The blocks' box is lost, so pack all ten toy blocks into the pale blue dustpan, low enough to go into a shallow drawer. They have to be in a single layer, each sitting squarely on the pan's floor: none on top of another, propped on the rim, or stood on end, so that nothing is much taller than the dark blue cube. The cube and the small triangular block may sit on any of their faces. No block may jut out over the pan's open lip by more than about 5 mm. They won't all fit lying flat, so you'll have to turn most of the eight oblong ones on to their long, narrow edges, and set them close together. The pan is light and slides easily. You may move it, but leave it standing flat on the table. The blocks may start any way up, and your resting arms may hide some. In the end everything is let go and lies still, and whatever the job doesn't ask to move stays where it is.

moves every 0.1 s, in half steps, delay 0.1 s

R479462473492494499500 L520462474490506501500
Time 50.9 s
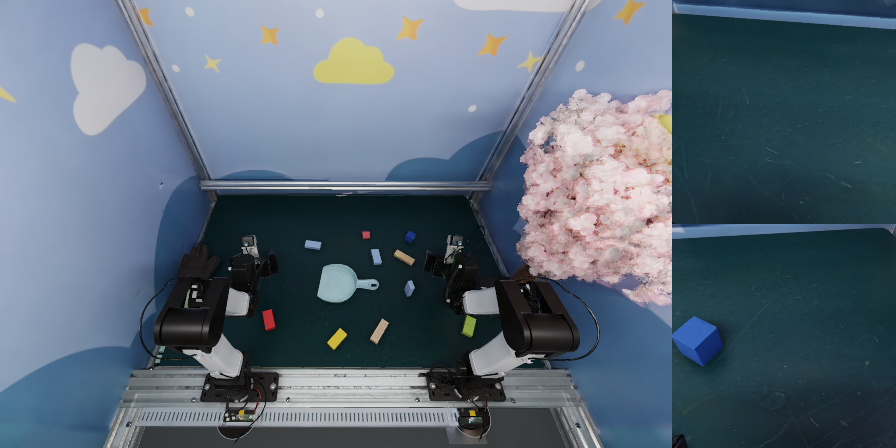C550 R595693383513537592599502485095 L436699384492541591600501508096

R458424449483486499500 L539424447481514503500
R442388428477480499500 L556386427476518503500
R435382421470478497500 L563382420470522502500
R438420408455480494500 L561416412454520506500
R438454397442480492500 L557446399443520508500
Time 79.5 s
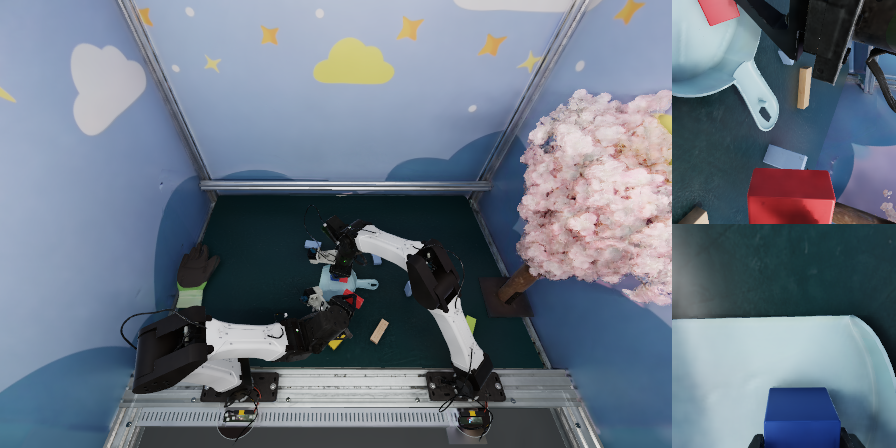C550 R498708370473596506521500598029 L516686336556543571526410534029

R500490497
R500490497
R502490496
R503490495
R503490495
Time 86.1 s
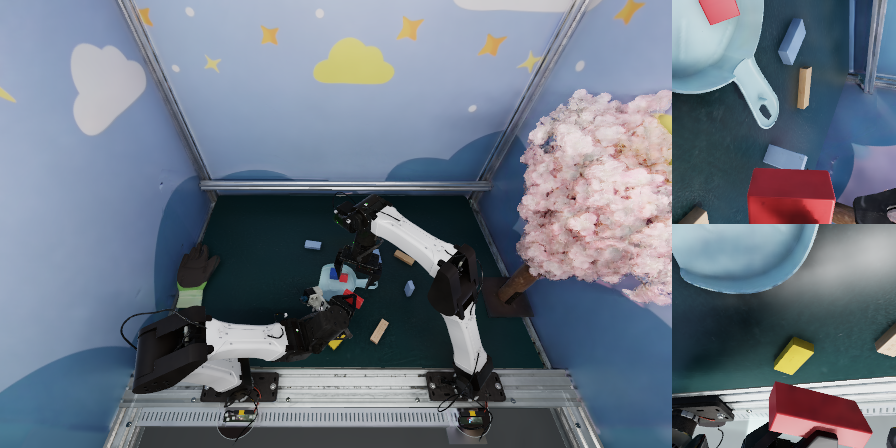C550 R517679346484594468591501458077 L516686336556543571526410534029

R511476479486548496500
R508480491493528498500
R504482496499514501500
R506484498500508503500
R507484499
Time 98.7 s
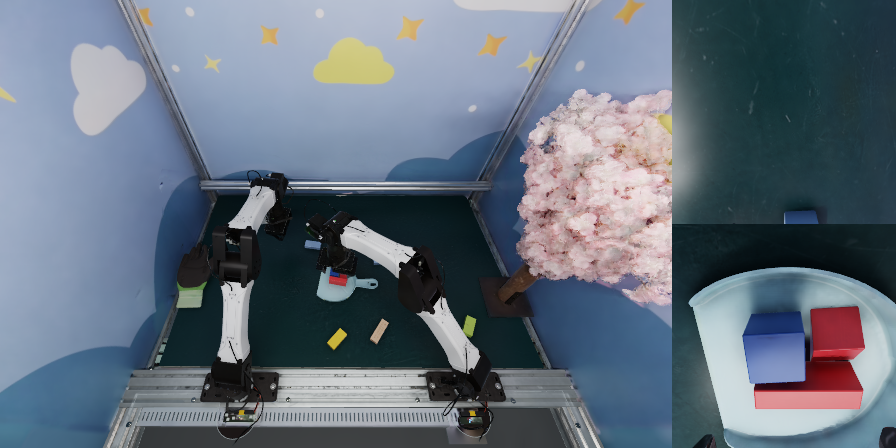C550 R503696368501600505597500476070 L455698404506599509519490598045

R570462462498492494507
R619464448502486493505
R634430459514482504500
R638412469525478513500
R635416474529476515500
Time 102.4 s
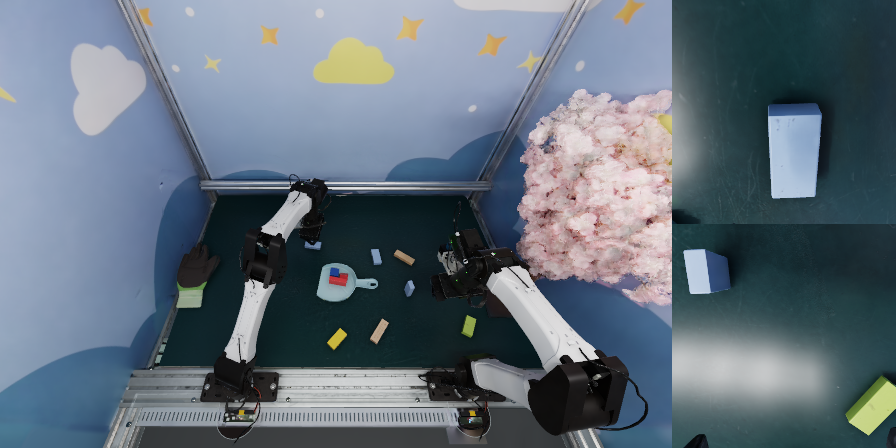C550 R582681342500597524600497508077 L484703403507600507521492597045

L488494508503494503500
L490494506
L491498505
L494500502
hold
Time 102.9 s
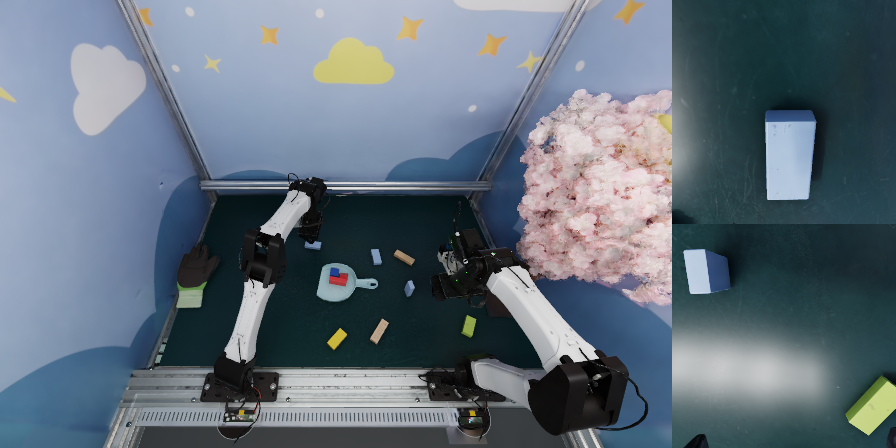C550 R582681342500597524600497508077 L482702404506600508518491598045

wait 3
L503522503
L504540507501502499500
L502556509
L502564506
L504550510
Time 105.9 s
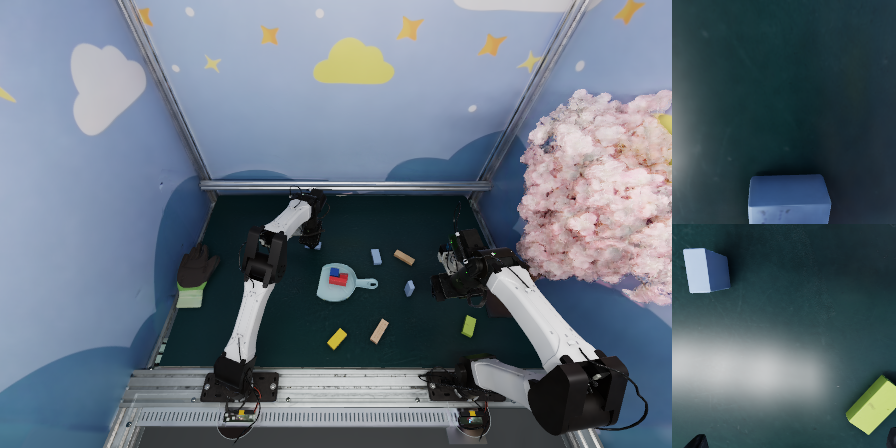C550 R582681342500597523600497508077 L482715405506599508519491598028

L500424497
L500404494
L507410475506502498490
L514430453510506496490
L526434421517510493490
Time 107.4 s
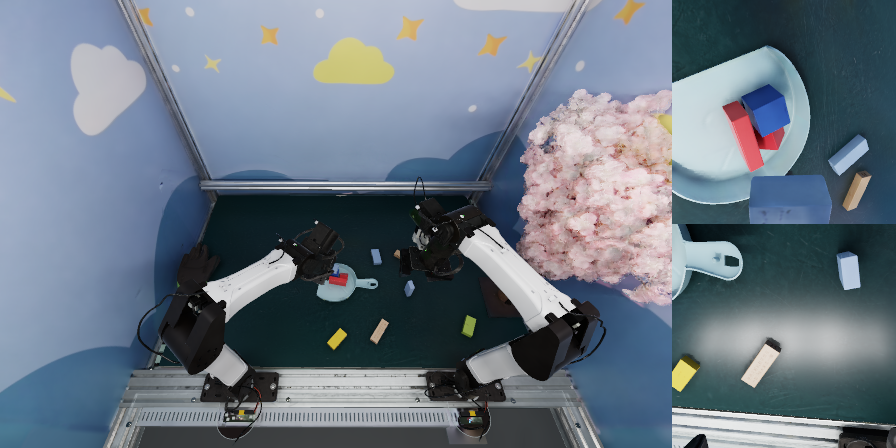C550 R551665345484599502598516484077 L500684358533582547538443573028

R362504486439564509500 L572464431568508462490
R366528488439562500500 L572474434568506459490
R370546489441560496500 L571476435565506456490
R396546491451550493500 L558470454558502457490
R418538492461542492500 L550458472549496456490
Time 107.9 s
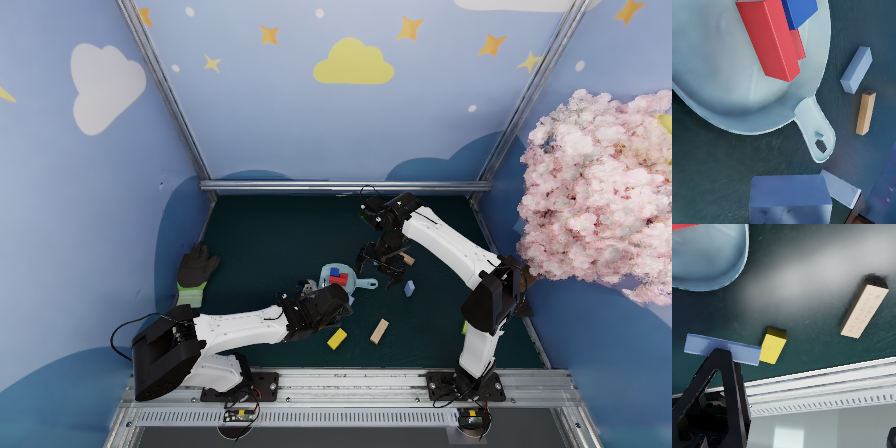C550 R525674344481594473587503451077 L511694336549563561543422546028

R454514496476530497500 L538442498538492458490
R476496497487520501500 L525444510526490466490
R490488498493512501500 L512448513516490473490
R496488501496508501500 L509456510513492478490
R496488501499506501500 L507464505510494484490
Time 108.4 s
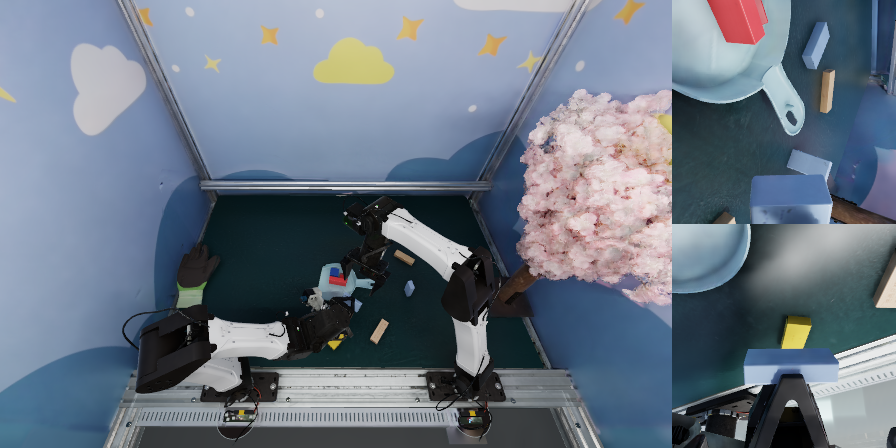C550 R520677343480592467581497442077 L515690336554548569533413536028

R497492500 L505468503508496485490
R499494499 L504474502507498486490
R500496500 L503480500504498489490
L503484500503500492490
L504488499500500494490
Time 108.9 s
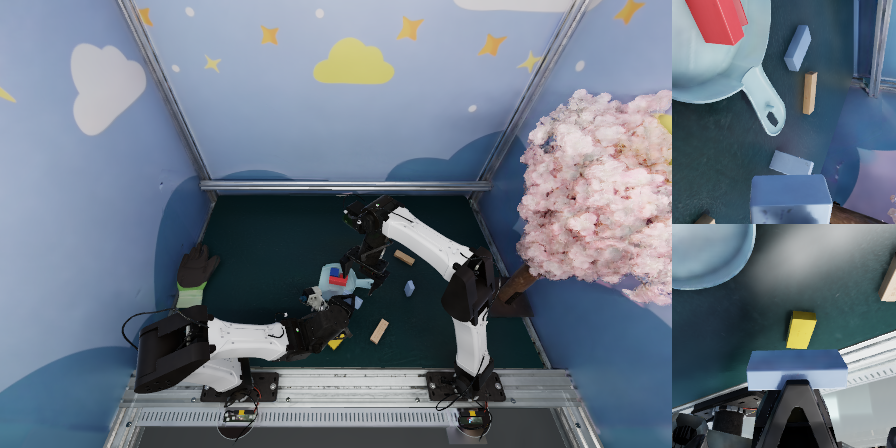C550 R519676343479592467580497440077 L515687336555543572528410534028

L501494499
hold
hold
L500504500
L500504500
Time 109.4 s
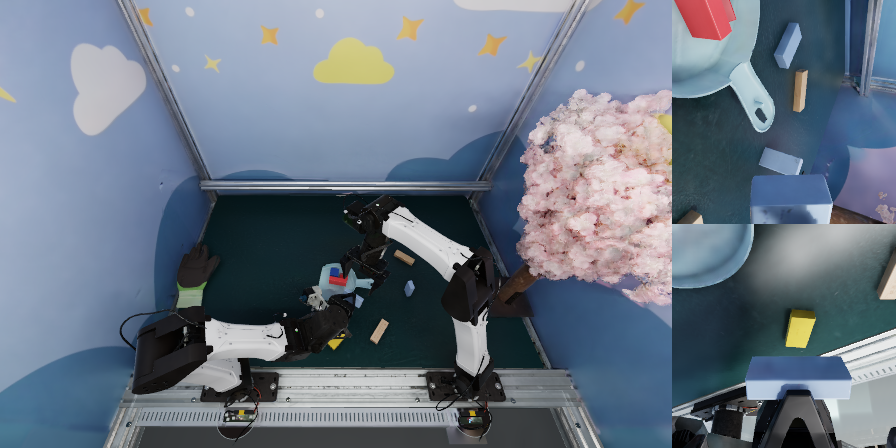C550 R519676343479592466580496440077 L516685336556542572525409533028

L500504500
L501504499
hold
hold
hold
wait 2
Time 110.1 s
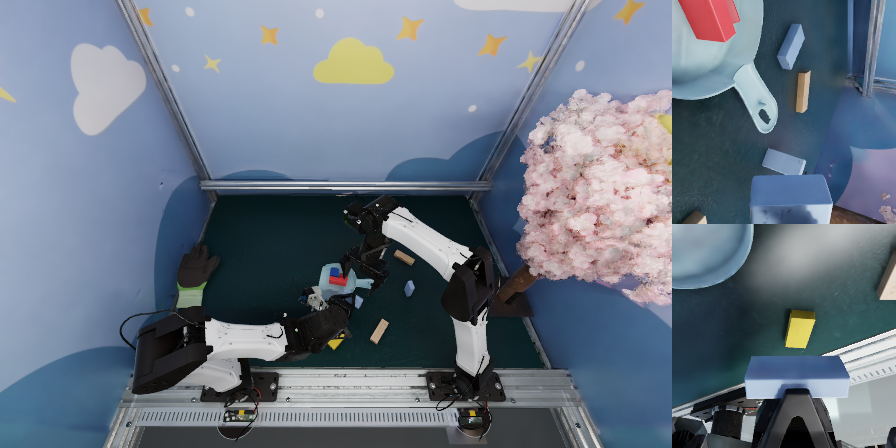C550 R519676343479592466580496440077 L515686336555542572526409534028

hold
R501500501494498505500
R504500504488496511500
R503500503488496511500
R504498502492498509500
R494508487497498505500
R484524476
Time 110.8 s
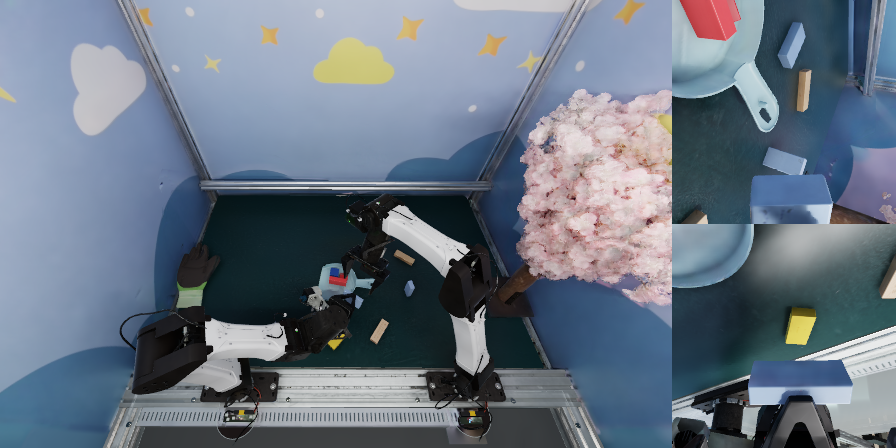C550 R520678344476589462580496441077 L515686336556542571526409534028

R483534475
R480532478502498506500
R480518486505500509500
R484508490508502509500
R488496495508502509500
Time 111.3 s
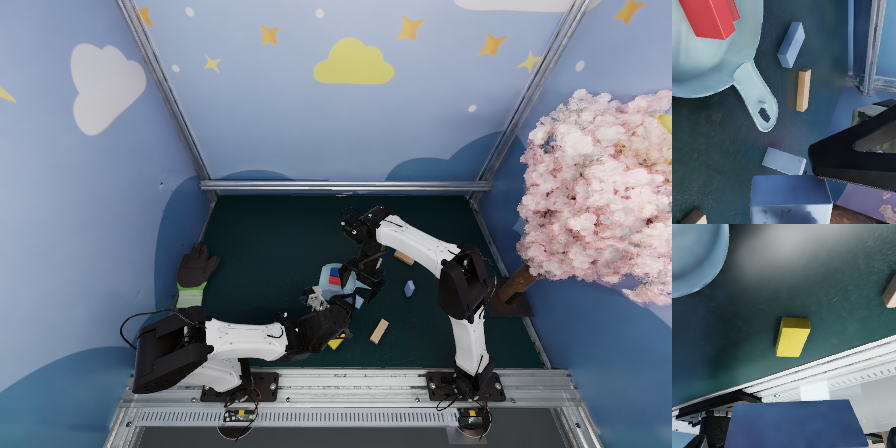C550 R518687340479588458581492442077 L516686336556542571526409534028

R490488495508502509500
R492482497507502507500
R493480495507500507500
R495480494505500506500
R498480494505500506500
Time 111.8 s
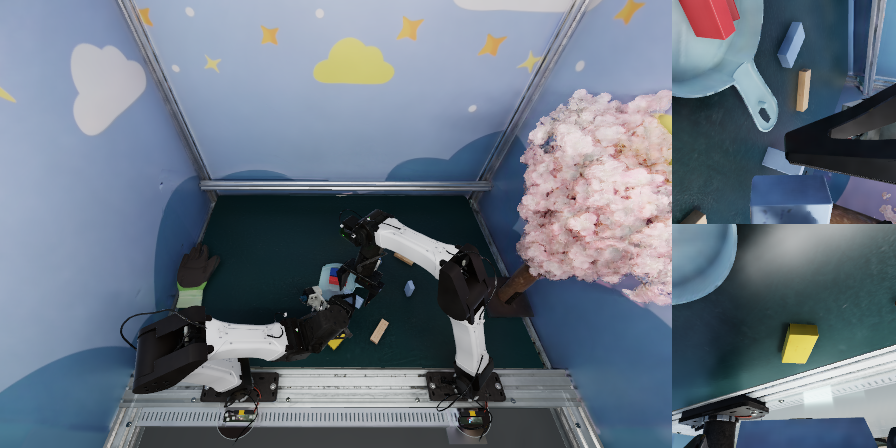C550 R517688340478588459581494442077 L516686336556543571526409534028

R498480494505500506500
R498480494505500506500
R499480496504500504500
R499488496
R500496497
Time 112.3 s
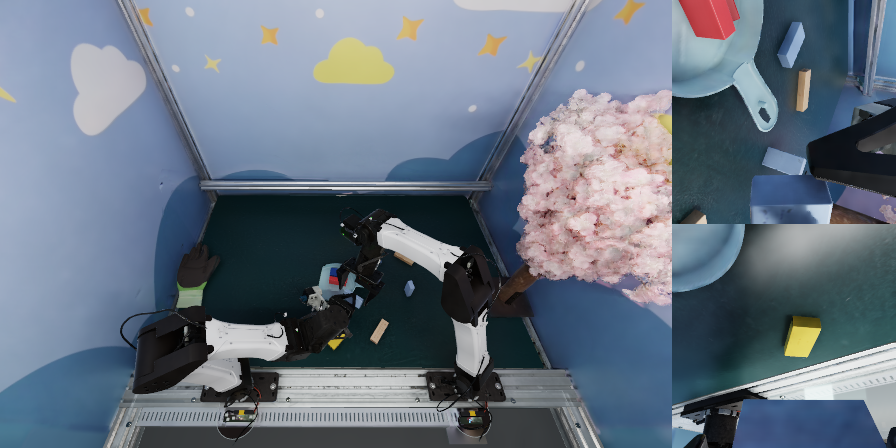C550 R516685339475589462581497442077 L516686336556543571526409534028

hold
hold
R500502500499500501472
R500502500499500501472
R500502500500500500485
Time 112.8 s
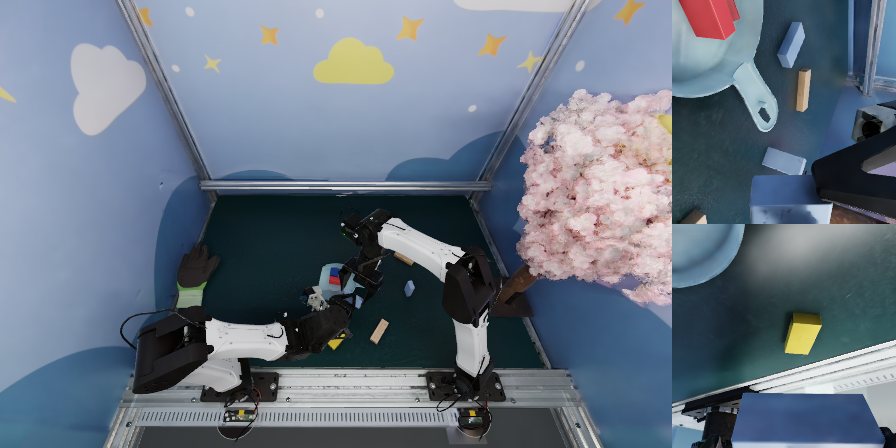C550 R517686339476589461581497442059 L515686336555543572526410534028

R499500501501500501491
R499500501501500501491
R499500501501500501491
L500498500501500499517
L501498499501500499517
L500498500501500499513
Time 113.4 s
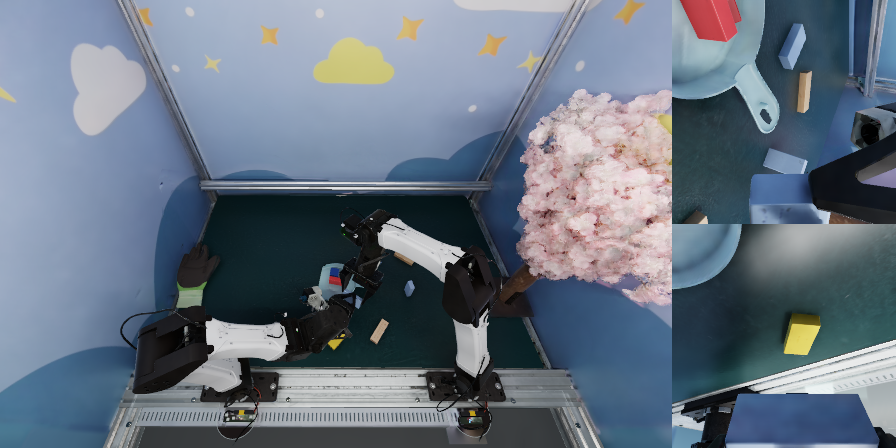C550 R516686339475589461581497442059 L516686336555542572526409534043

hold
hold
L497504500
R504500502 L488496489
R507502505 L480488478
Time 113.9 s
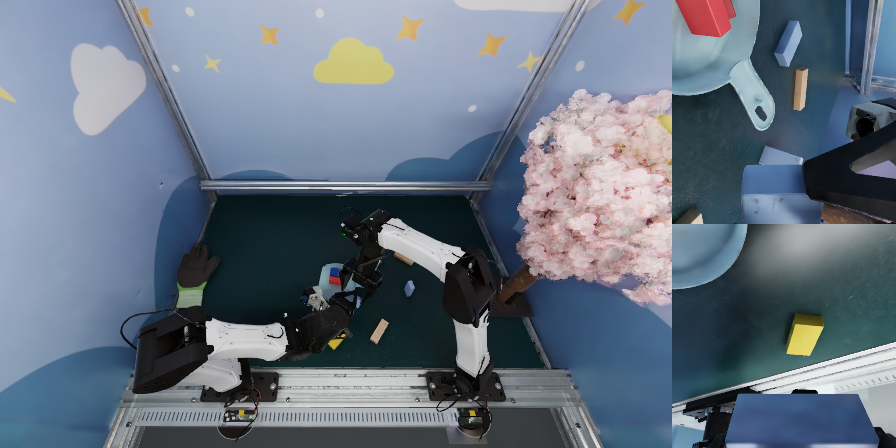C550 R516686339475589462581498442059 L516685336556542571525409533044

R509508510 L470480466
R513512515 L457476461
R503512524506492495490 L433488479496504520534
R492512534515486490490 L415502498492512536534
R476516551528476483490 L386512513488526559518
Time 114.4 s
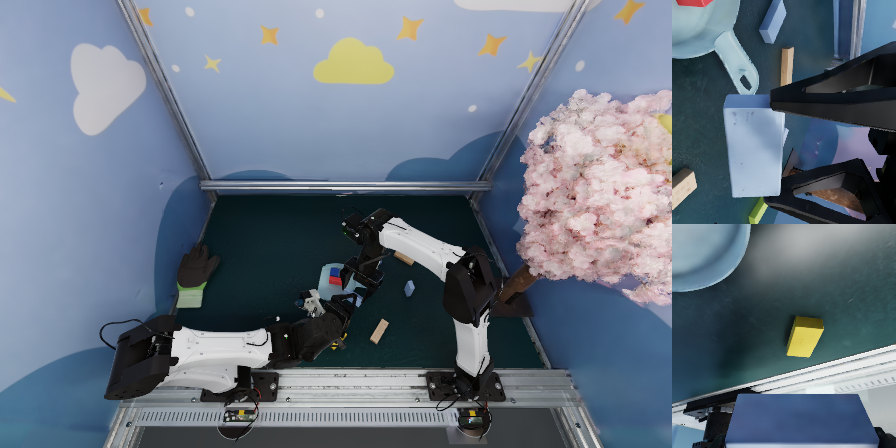C550 R516685342475590464582500443059 L511677330560540569525409531077

R468526560537468475490 L373516513487542576500
R466542562540464470490 L369518503482556585500
R472552565543462467490 L372526488477566589500
R479558567542464466490 L373542477472574592500
R482562570545466466490 L372548467469578592500
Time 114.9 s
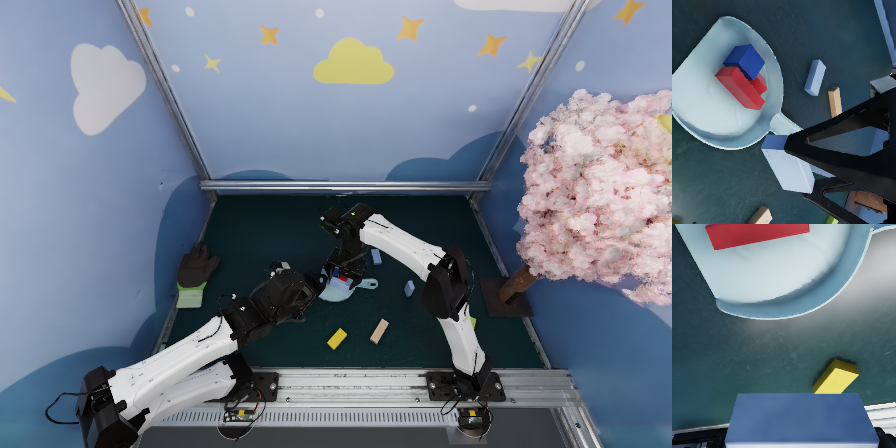C550 R505686352488598484592505462059 L486673340548567557565430528077

R488562562537472470490 L373548465468578587500
R493562552530476474490 L375546464468580584500
R497556542521484481490 L373546468468578582500
R499552535515492487490 L370542471470576580500
R500548527510496491490 L390534475475566568500
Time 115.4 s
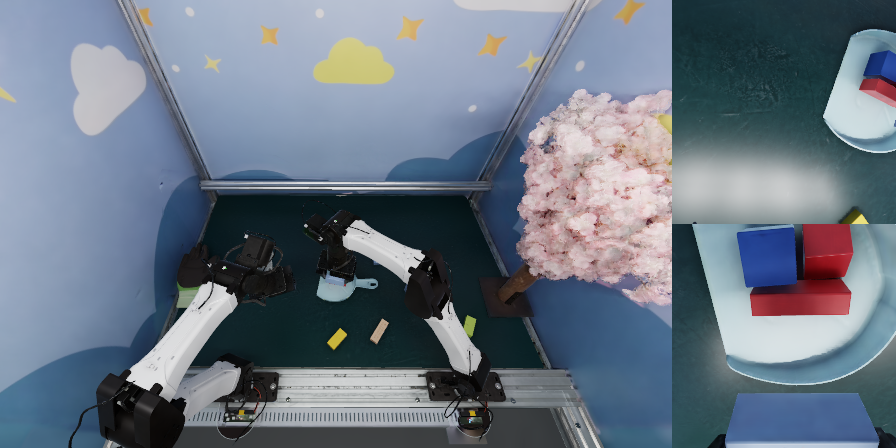C550 R502692358499600499597501474059 L461681341522593529597475506077

R502550520506496492490 L405528477478556557500
R503542516503496492490 L438516478485538537500
R502534514503498492490 L463506482490524522500
R502530514505498493490 L480500483492514512500
R503530516503498492490 L485498486494506508500
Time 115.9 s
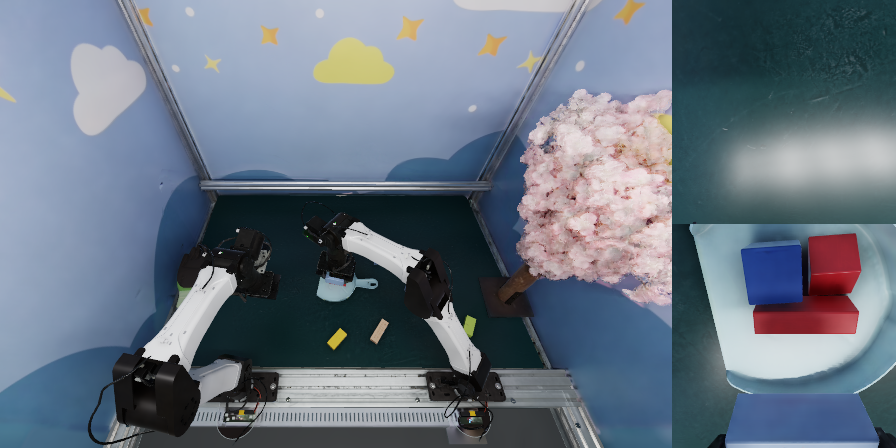C550 R502694359499600500597501475059 L450685339507598519599497483077

R503528516503498492490 L488498487494502505500
R505528514503498492490 L488500487494498505500
R503524513502498493490 L491500490496498504500
R501516510 L493500493
R498508507 L496498496
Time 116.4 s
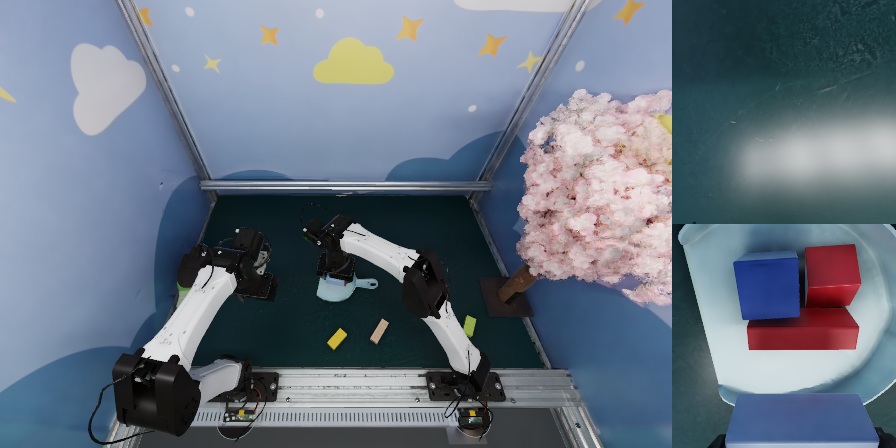C550 R503697360503600501597497476059 L449685338504598517598499482077

R497498505
R497494503
hold
hold
hold
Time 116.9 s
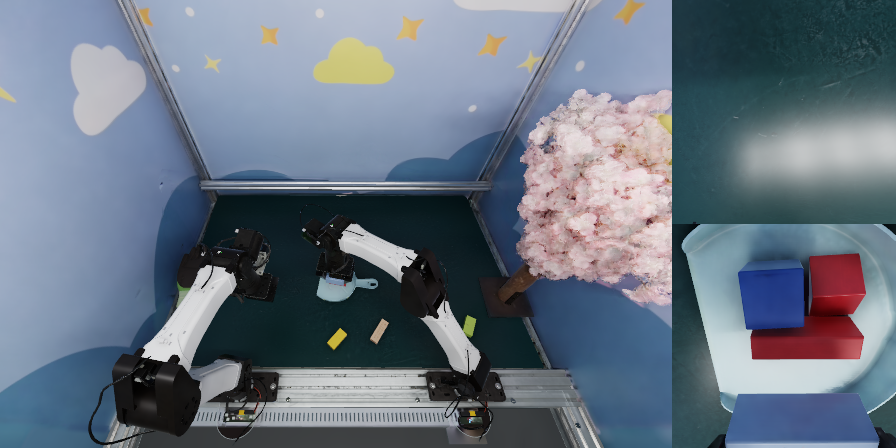C550 R502698361503600502597497476059 L448684337504599516598499483077

R502506496504500499490
R502514496511498498490
R503520495510500496490
R502512493508500501490
R496496504508500506490
R499498508508502506490
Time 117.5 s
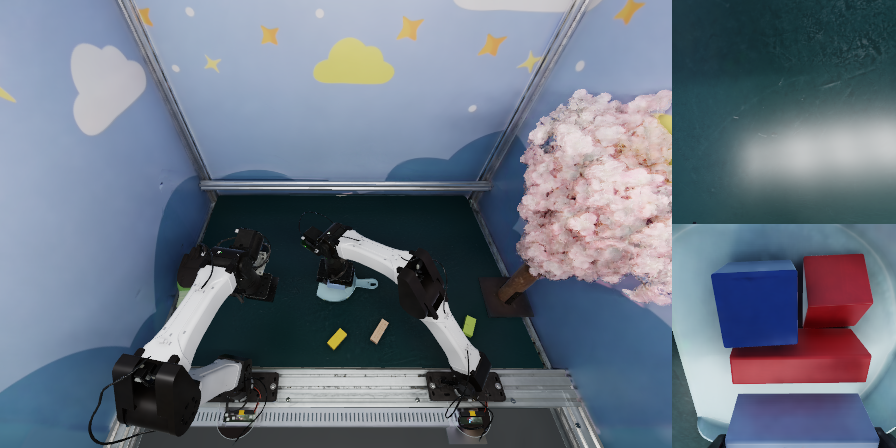C550 R503705360507600503597494478059 L448684337504599516598499483077

R502496511507502507490
R503500513505502506490
R503498513505502506490
R503498516505502506490
R506502510504502504490
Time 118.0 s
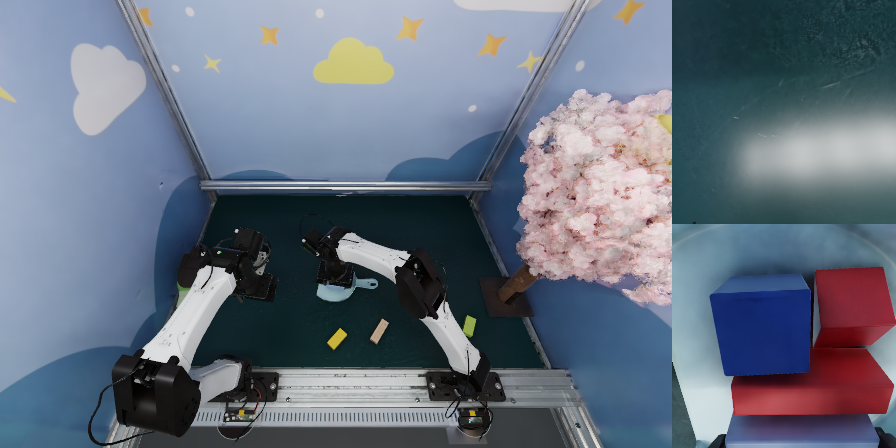C550 R503708361505600505597496477059 L448684337504599517598499483077

R507502507
R505500503
R503498503
R505498503
R505498503
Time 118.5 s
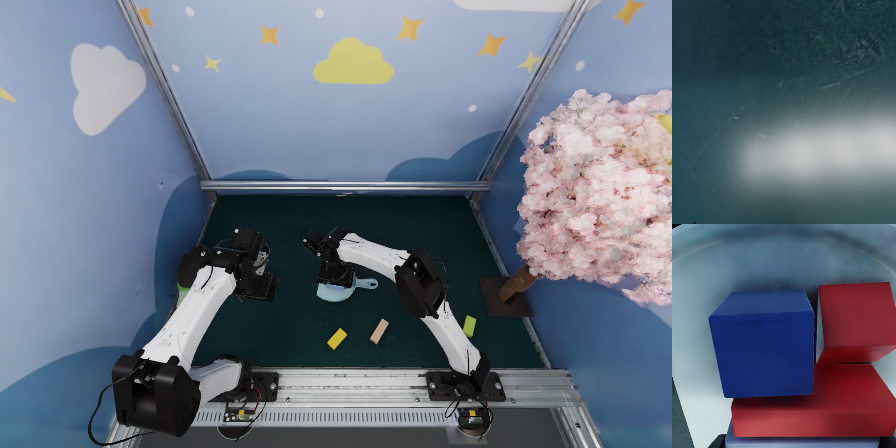C550 R503709362505600505597497477059 L448684337504599517598499483077

R507498502
R507498502
R508498501
R508498501
R507498499
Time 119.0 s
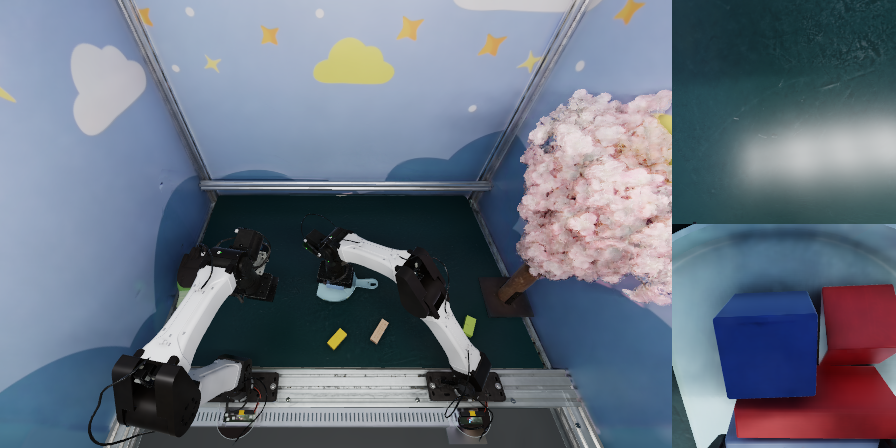C550 R503709362503600506597498477059 L448684337504599517598499483077

R506498500
R504498499
R504498499
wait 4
R500498497499500499514
R500498497499500499505
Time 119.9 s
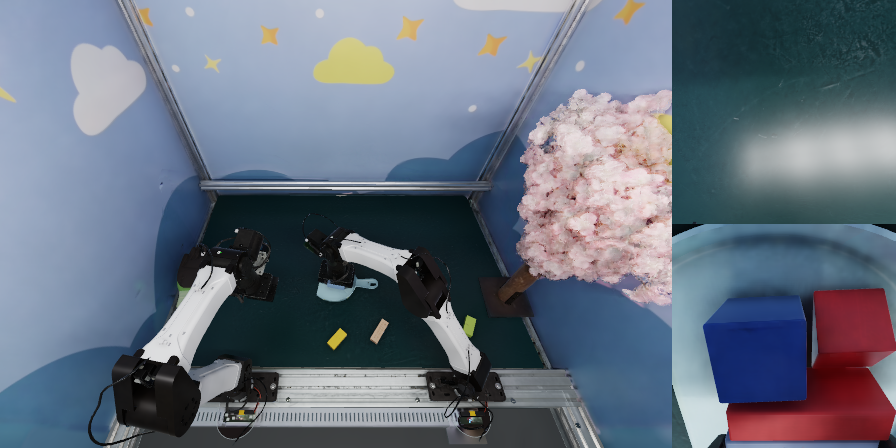C550 R503709362504600506597498477061 L448684337504599517598499483077

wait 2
R496498501
R494498502
R494498502
R493492501
R494486500
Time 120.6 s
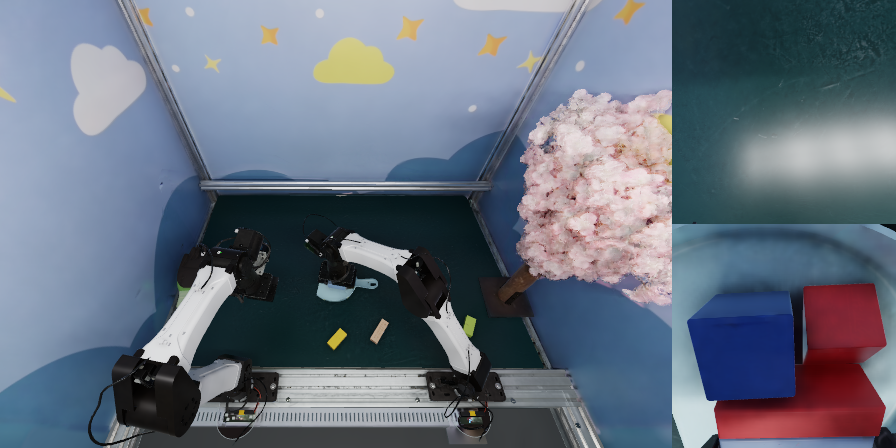C550 R504709362505600505597497477064 L448684337504599517598499483077

R493478498
R496472496
R496456496
R497444497
R497430497
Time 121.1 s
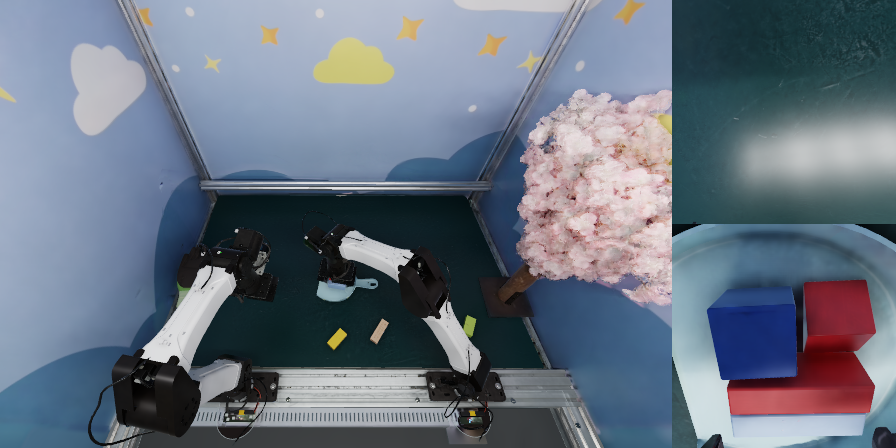C550 R504705362505600505597497477064 L448684337504599517598499483077

R499424496
R525442510500494500490
R551464527497490497491
R587482554495482497495
R610482579496476498500
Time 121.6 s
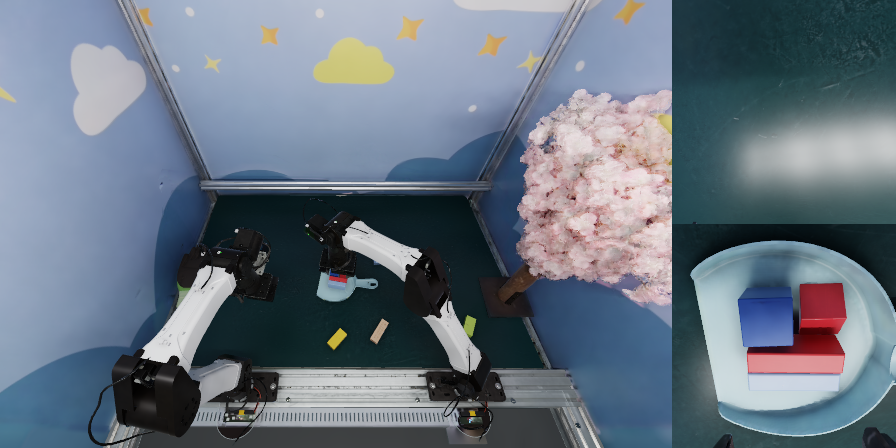C550 R508695367504600506598497479055 L448684337504599517598499483077

R616488589496470501500
R611496586496464501500
R600510580496460504500
R591524579496456504500
R571536568494462505500
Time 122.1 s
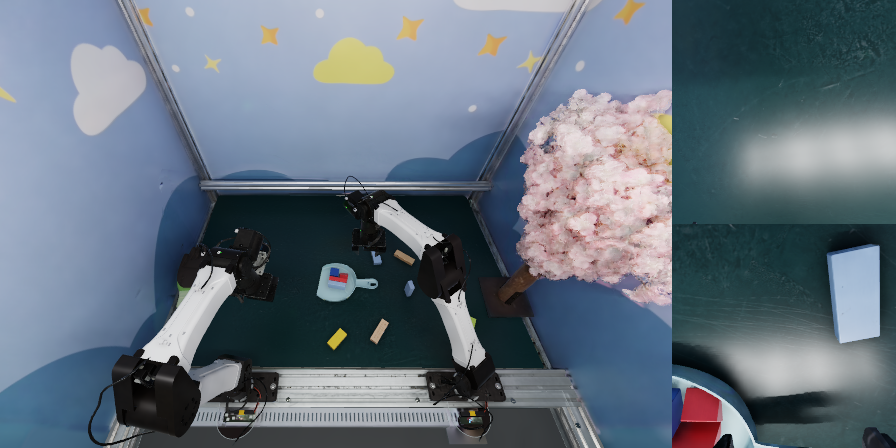C550 R531694385505600505599495490055 L448684337504599517598499483077

R553546557493466504500
R521544530493474504500
R498532510496480504500
R482518497497486505500
R480516499497490505500
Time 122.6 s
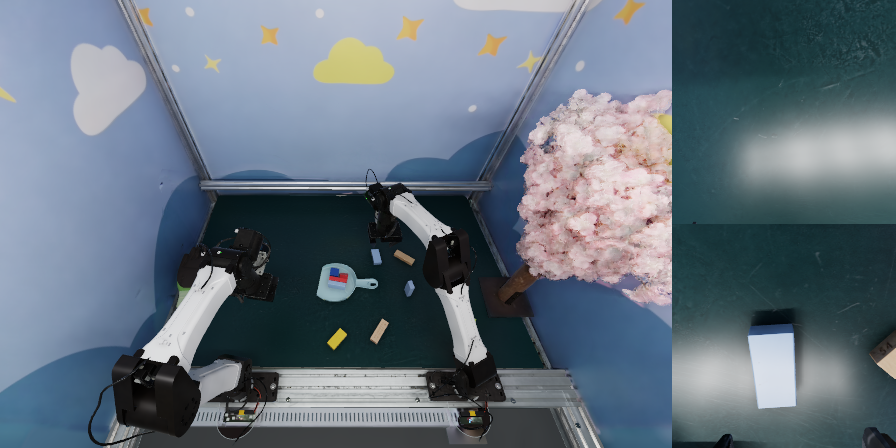C550 R543698395505600505600495503055 L448684337504599517598499483077

R482516497497494505500
R482516497497494505500
R483516499497496505500
R489516499
R496514498
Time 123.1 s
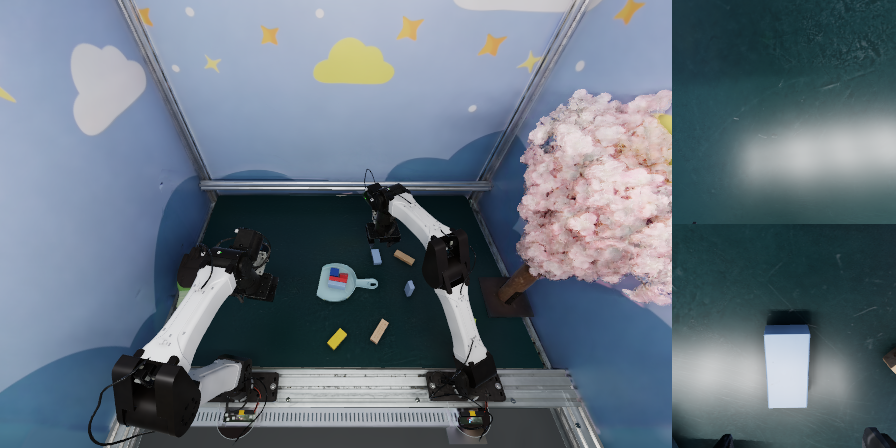C550 R540699394502600504600497506055 L448684337504599517598499483077

R500508500
hold
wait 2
R500522494
R498544491
R498558491500500497500
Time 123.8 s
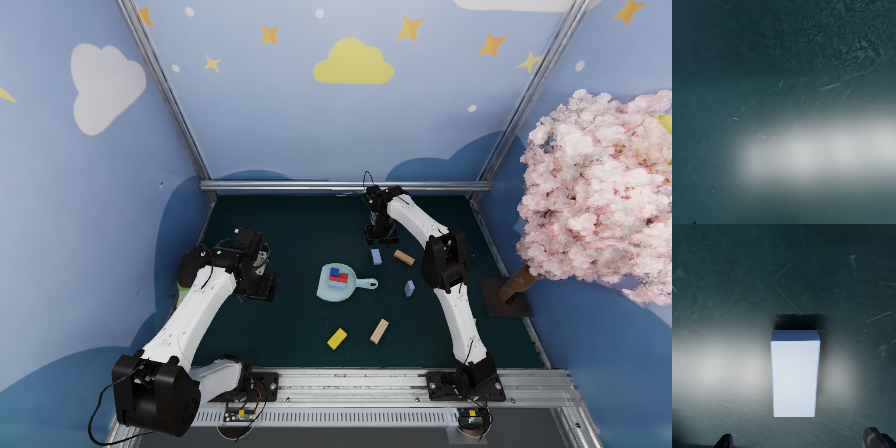C550 R541704393503600501600497506055 L448684337504599517598499483077

R493548504
R491532514510500502500
R492528515508500503500
R496522511507500502500
R497518508
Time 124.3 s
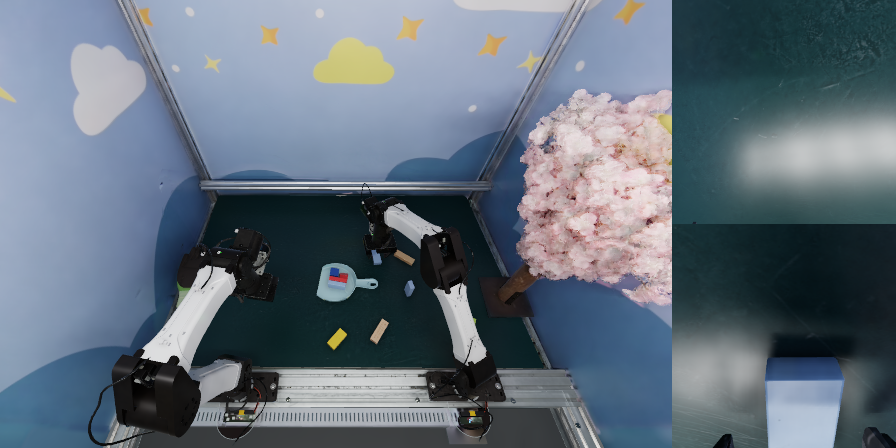C550 R540713393503600502600497507055 L448684337504599517598499483077

R498512507
R498504504
R498500504
hold
hold
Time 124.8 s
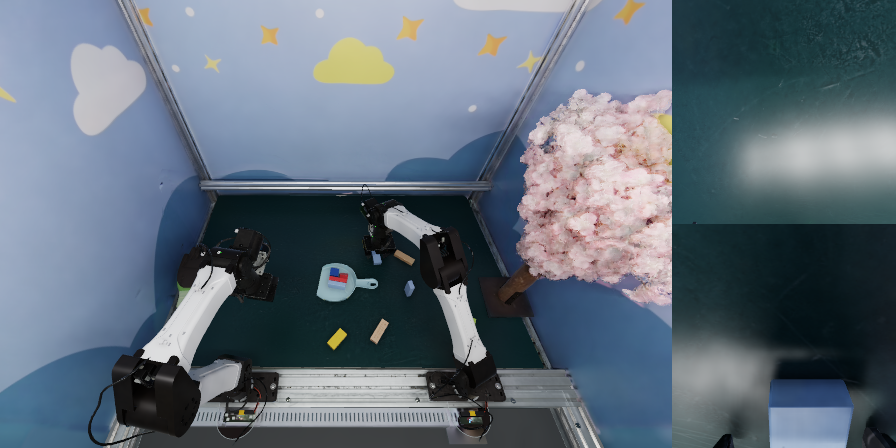C550 R539714393502600503600498507055 L448684337504599517598499483077

hold
R501500499499502499463
R501500499499500499463
R501500499499500499480
R501500499499500499491
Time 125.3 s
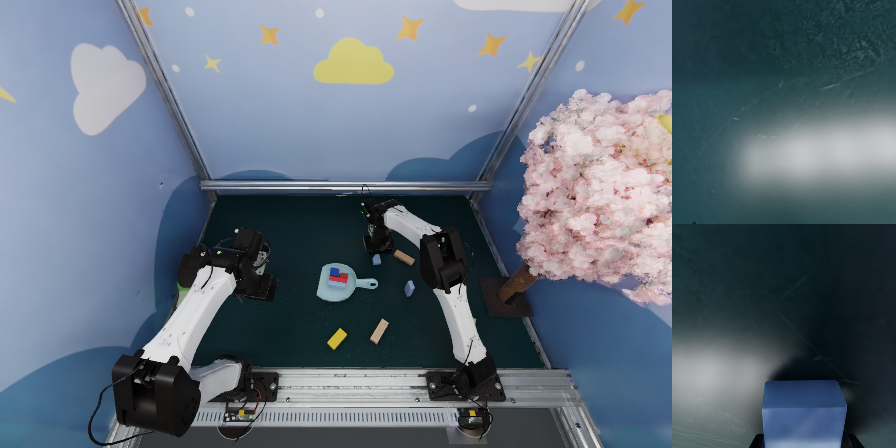C550 R539714393502600503600498507028 L448684337504599517598499483077

R501500499499500499491
R501500499499500499491
R501478499
R501456499
R501424499
R500398500
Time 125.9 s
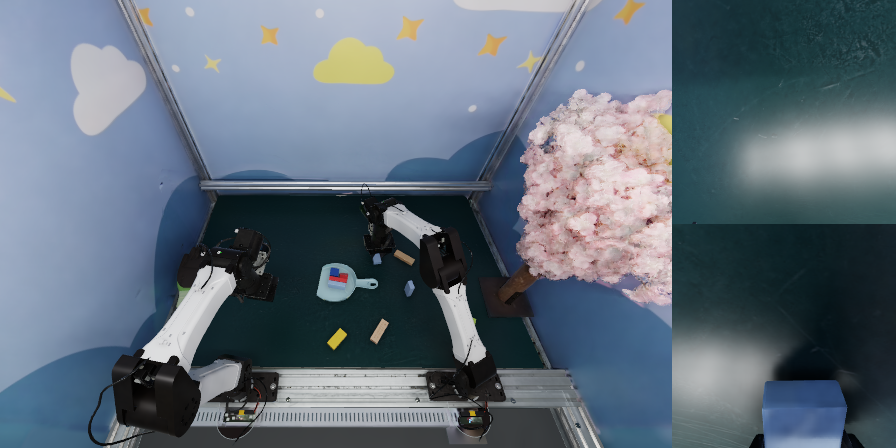C550 R539710394502600502600497507028 L448684337504599517598499483077

R494396478506510510490 L521482500495494494500
R486404454510520520490 L543460500491488490500
R473396415515534538490 L576434502483478481500
R449364412530548559490 L599420498473470476500
R429350416544558574490 L617428487461460473500
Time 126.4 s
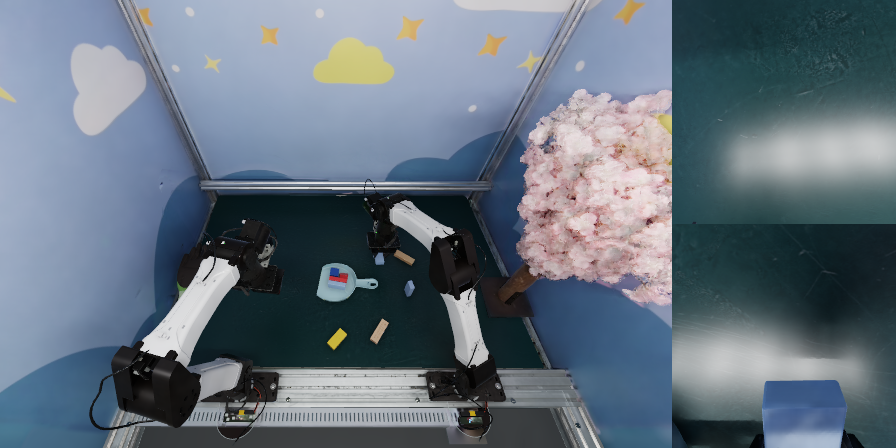C550 R540698380496600502600504495027 L458674341509598515599492488077

R417356427552564583490 L623440479452452473500
R414388430549568585490 L631464473442446477500
R413416432546568588490 L634478470436442482500
R415438437544570589490 L636502473433440490500
R416444441547572592490 L638518474431440494500
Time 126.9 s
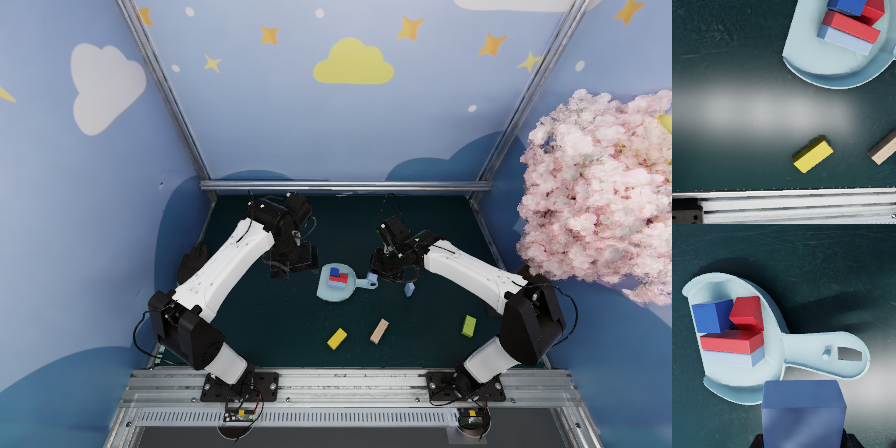C550 R532685357467590528586541469027 L483664342522597496597478513077

R420458448548576594490 L630544475433440503500
R425466454549580598490 L626560477433442509500
R439466474544576592490 L601560478444450512500
R454456493539570586490 L578554482454460511500
R469432525531556571490 L542530484468472509500
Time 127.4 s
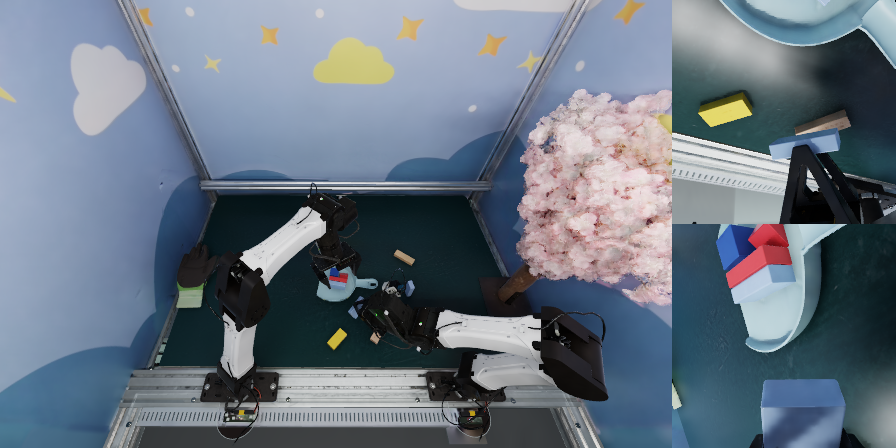C550 R519695333452565559551576459028 L510675341526591469587492549077

R483426539523542557490 L521512487480482504500
R493428538519528542490 L508504488487490503500
R498442525514518531490 L502504487490494504500
R502458517510512520490 L501504489490496504500
R503466513507508517490 L501504489491498502500
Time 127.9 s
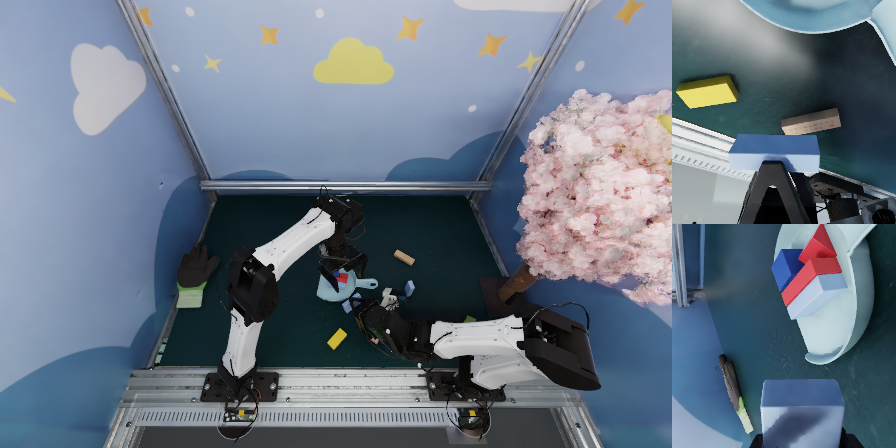C550 R517691336452551572529586459028 L513676341528590466583495555077

R501470510506506513490 L501504489493498504500
R498474504505502512490 L499506490493500504500
R497480503504502507490 L499506493496500504500
R499490501 L497504497
hold
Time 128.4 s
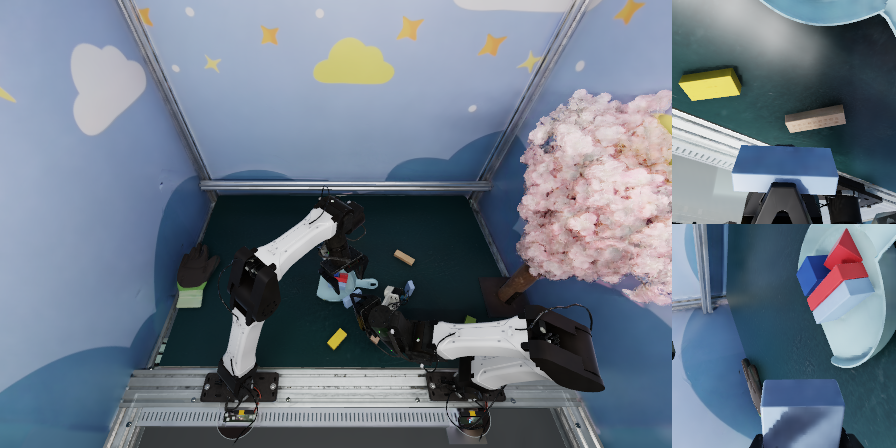C550 R517687337451545575522589461028 L513676340527589463583498556077

hold
R499504499
R500504497
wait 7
L507496496503500500500
L513492491506502500500
L513492491506502500500
L510492496
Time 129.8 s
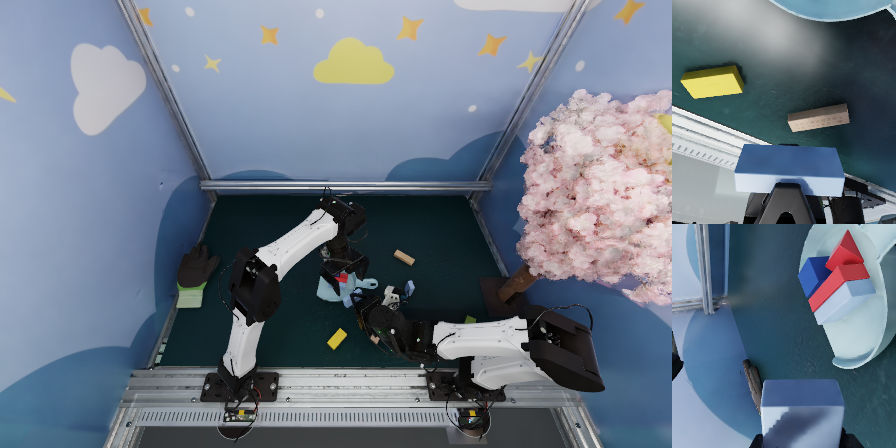C550 R518687337451545575523589461028 L514676338526589463584499555078

L507508499
L509524495
L512536489
L512536487
L513520494507498493500
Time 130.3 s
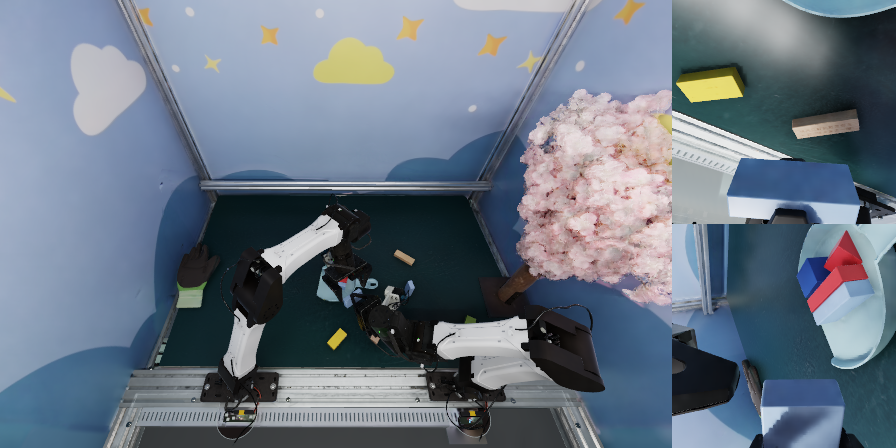C550 R518687337452546575523589461028 L516683336523589461584502555078

L513510499509498492500
L510500502509498492500
L508494501509498492500
L504490499507498493500
L501488499506498495500
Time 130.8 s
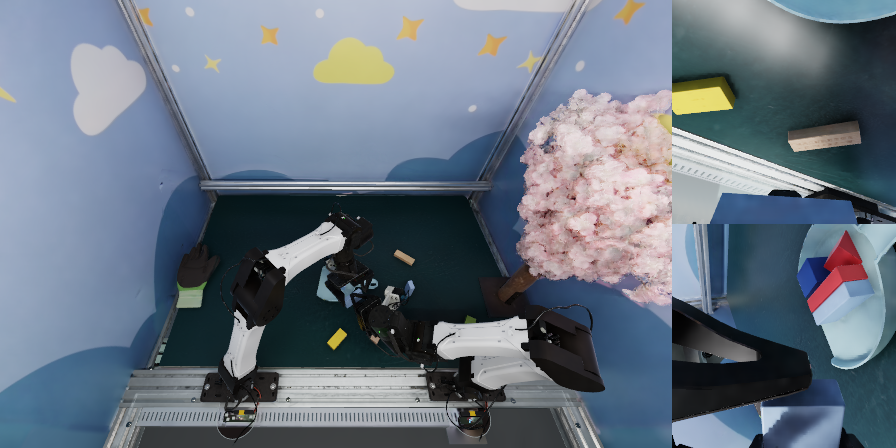C550 R518687337452546575523589461028 L517687335524590463583500555078

L500486500506498495500
L500486500504498496500
L499486499504500496500
L499488499
L499492499
